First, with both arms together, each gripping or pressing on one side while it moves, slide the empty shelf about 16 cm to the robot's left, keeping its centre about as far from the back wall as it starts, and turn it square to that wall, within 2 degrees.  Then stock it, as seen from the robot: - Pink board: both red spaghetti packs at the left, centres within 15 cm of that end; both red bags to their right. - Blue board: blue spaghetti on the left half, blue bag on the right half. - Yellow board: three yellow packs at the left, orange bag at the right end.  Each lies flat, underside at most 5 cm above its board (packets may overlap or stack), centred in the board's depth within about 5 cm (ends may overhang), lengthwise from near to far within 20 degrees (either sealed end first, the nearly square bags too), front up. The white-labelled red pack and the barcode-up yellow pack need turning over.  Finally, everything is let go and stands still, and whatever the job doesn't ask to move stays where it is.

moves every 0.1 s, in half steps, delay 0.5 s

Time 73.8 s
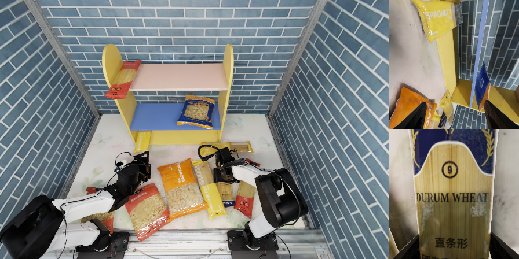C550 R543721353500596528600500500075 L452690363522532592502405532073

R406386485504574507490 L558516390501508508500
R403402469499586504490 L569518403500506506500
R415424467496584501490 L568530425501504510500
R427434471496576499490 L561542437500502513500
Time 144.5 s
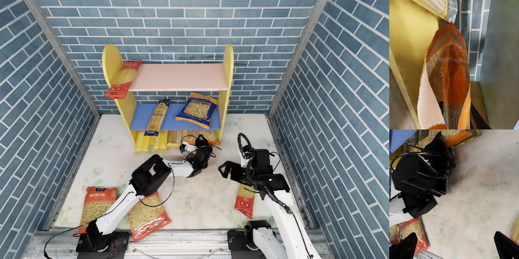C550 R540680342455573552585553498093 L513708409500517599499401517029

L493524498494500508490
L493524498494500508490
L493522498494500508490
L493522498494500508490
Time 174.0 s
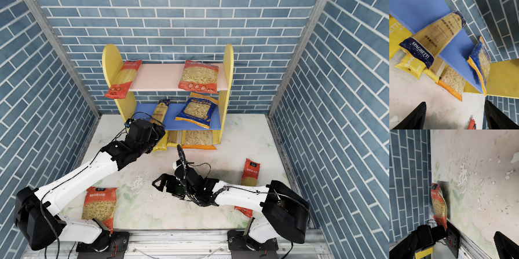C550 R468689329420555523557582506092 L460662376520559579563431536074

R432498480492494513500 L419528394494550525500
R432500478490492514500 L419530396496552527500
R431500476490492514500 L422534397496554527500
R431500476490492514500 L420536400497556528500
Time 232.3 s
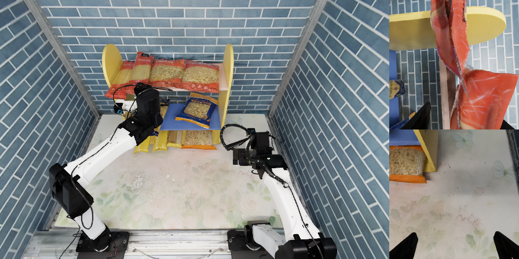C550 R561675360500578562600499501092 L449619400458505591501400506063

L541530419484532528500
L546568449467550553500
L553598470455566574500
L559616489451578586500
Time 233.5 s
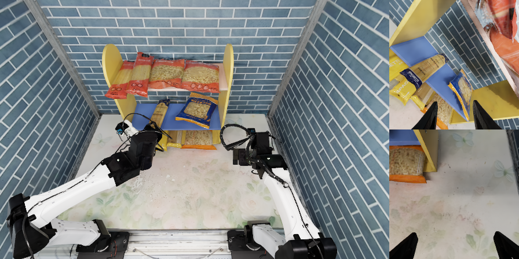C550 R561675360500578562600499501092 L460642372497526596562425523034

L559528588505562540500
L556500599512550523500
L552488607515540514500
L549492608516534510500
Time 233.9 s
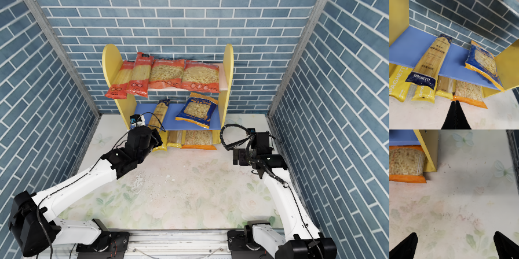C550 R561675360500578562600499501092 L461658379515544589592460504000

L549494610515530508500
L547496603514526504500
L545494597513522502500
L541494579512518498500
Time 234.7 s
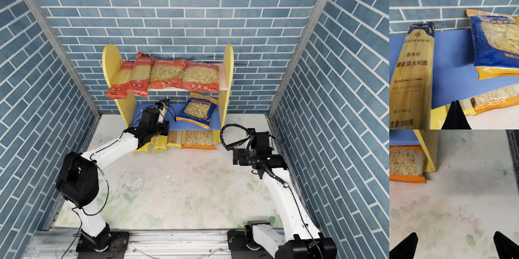C550 R561675360500578562600499501092 L467675408526558578597489477000

L533502561507512496500
L529506549508510497500
L528506539506510498500
L527500525506510498500
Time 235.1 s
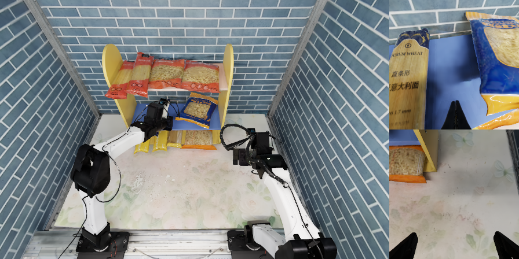C550 R561675360500578562600499501092 L470678418527557578596489475000

L529492518507510496500
L537486511509510495500
L545484508509510495500
L547484510509508495500
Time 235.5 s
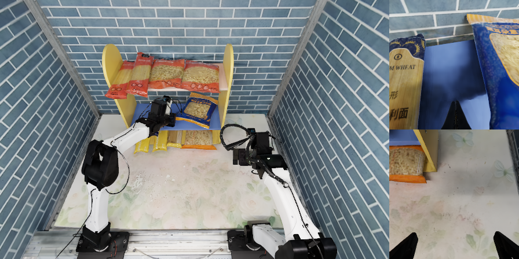C550 R561675360500578562600499501092 L473681425527557577596490475000

L555484507509508495500
L557486506507508496500
L554488505506508494500
L551488506506506494500
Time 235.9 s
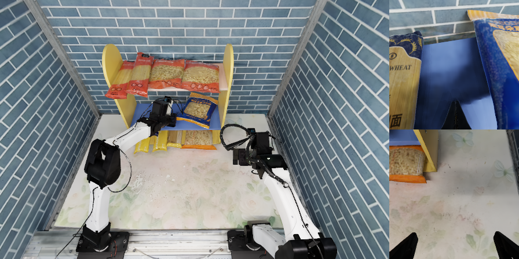C550 R561675360500578562600499501092 L473682426526558577596490475000

L549488507506506494500
L551488506506506494500
L551488506506506494500
L550490505506508494500
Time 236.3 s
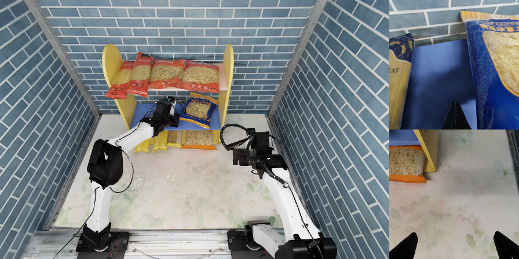C550 R561675360500578562600499501092 L478682426527558577596491473000

L551492502508510493500
L549492503508512491500
L546492504508512491500
L544492504508512491500
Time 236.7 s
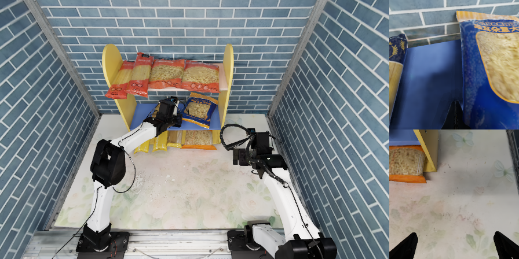C550 R561675360500578562600499501092 L481682426526558577596491474000

L542492505508512491500
L542492505508512491500
L542492505508512491500
L539490504508510491500
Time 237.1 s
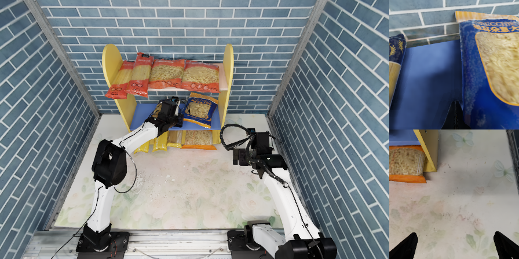C550 R561675360500578562600499501092 L482682426525558577597492475000

L533486504506510492500
L522480503506508494500
L508480506505504496500
L497486505
L495492504
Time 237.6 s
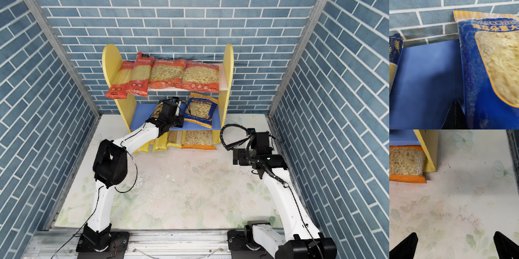C550 R561675360500578562600499501092 L483683426526558577596492474000

L494496502
L492496503
L492498503
L492498503
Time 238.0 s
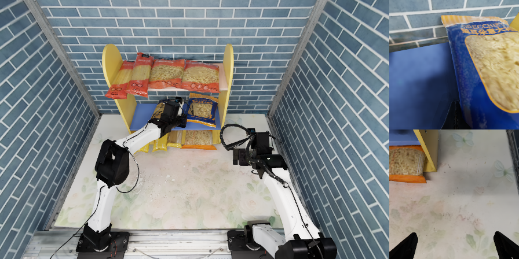C550 R561675360500578562600499501092 L488682426531556577595489470000

L494498502
L494498502
L494498500
L496502499
L497502499
hold
L497502499
hold
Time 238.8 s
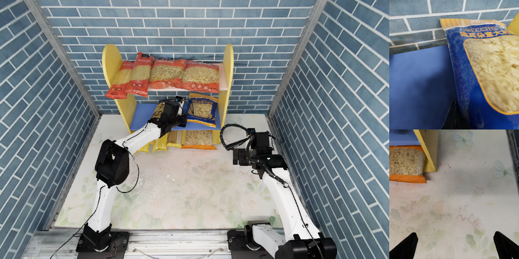C550 R561675360500578562600499501092 L488681426532555577595489469000

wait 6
L492506494
L484510489496500501500
L469510477
L455506466
L444480447503500501500
L437470432
L441458412509502501500
L448448399513504500500
L449436397518504498500
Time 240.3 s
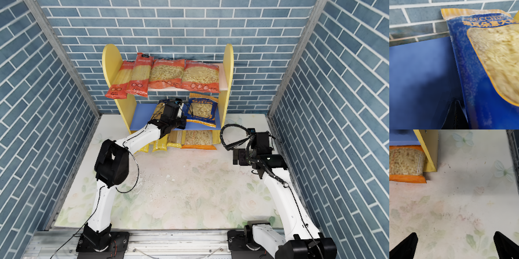C550 R561675360500578562600499501092 L486685424530558576595490470000

L453428396522504497500
L445428398524504496530
L441436397527504498530
L429440399529504499520
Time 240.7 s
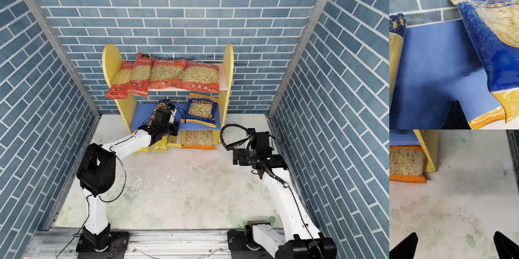C550 R561675360500578562600499501092 L476684411529561574595492470000

L421444402531502498500
L416446406530504496540
L413448411531506492540
L415454416528508489540
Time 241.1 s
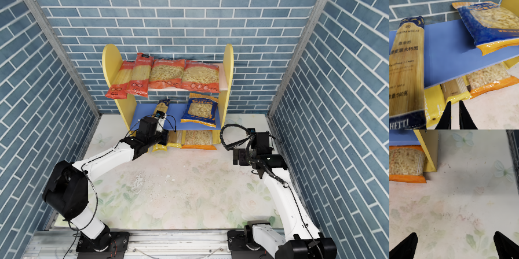C550 R561675360500578562600499501092 L466675393530556577594494467019

L424460418527512487524
L433466425526512489514
L441474431522512491500
L461484452515508495500
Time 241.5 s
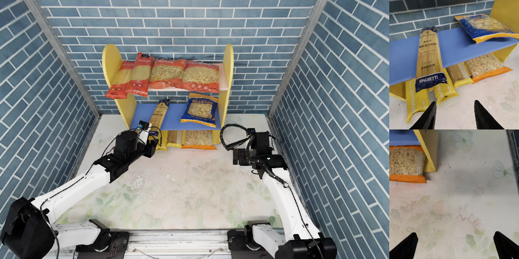C550 R561675360500578562600499501092 L453666376532545584594498465058

L475494468509506497500
L495510485502506499500
L502524493496506499500
L505528496494506500500
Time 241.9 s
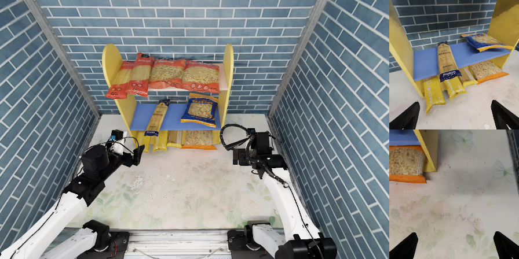C550 R561675360500578562600499501092 L438657363534527590594497465091

L504526499494504500500
L502524499
L502524499
L502518499
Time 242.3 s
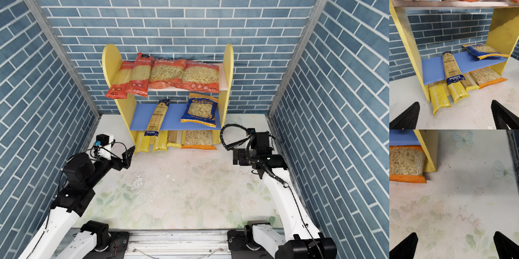C550 R561675360500578562600499501092 L432651358535518592594498465091

L502510499
hold
hold
hold
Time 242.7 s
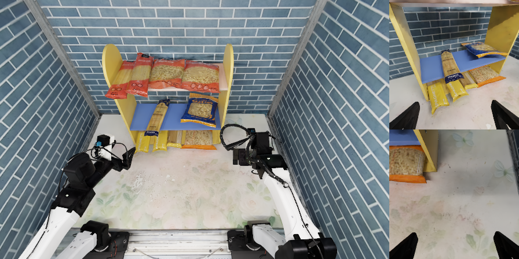C550 R561675360500578562600499501092 L433653358536520591593498464091

hold
hold
L506500511500486487460
L511502520498472475460
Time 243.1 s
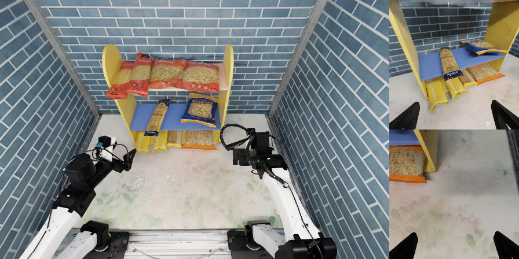C550 R561675360500578562600499501092 L433655358537521591593497463091

L549516532489462453460
L573520543484452434460
L597538552476450422460
L602542555472446416476
L606538558472446415494
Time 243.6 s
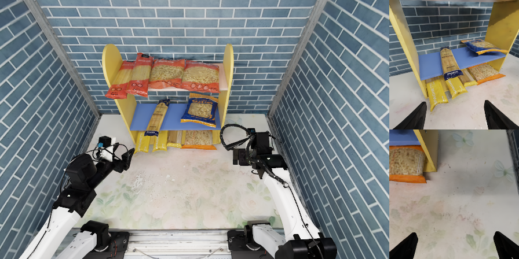C550 R561675360500578562600499501092 L434655358536521591593496464063

L614514559477446411500
L617510567479446410500
L612526566474448414500
L589542572472448421500
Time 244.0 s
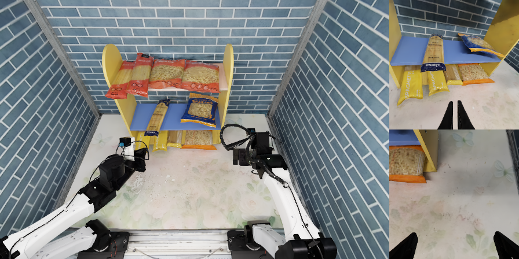C550 R561675360500578562600499501092 L453668362531530590593471477003

L569554576472448427500
L542562581472448434500
L521572588472448440500
L504574594472448446500
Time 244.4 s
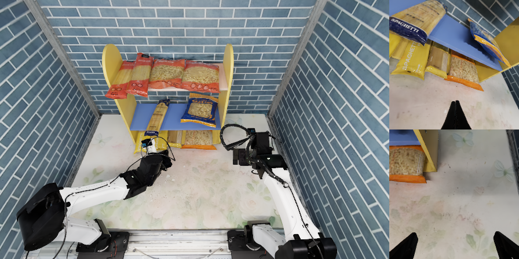C550 R561675360500578562600499501092 L474681369523540589581441505000

L496576596473450450500
L501570584479464463500
L502566571483474474500
L501558561490486489500
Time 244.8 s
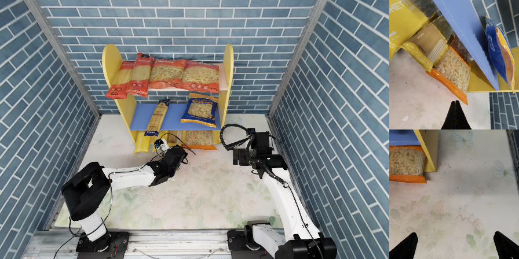C550 R561675360500578562600499501092 L488691381519546587553421530000

L502550556492492496500
L501546554
L501542554
L501536546
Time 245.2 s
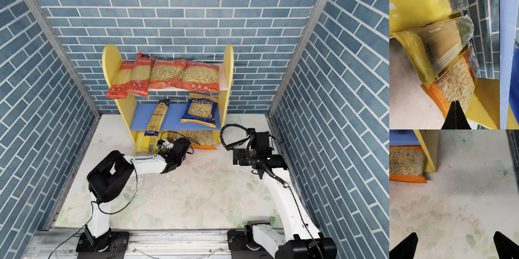C550 R561675360500578562600499501092 L488703396510552585525416548000

L499530540499498503500
L501520535
L501518534
L500524525
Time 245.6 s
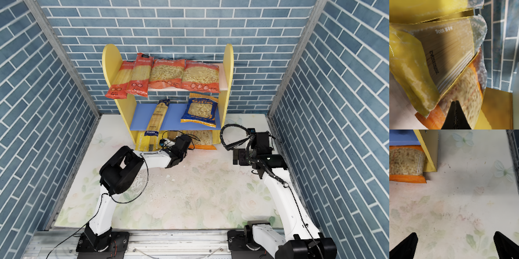C550 R561675360500578562600499501092 L488711404509555583521417553000

L500528519497500505500
L493530511496502506500
L487534504494502506500
L478534499494502506500
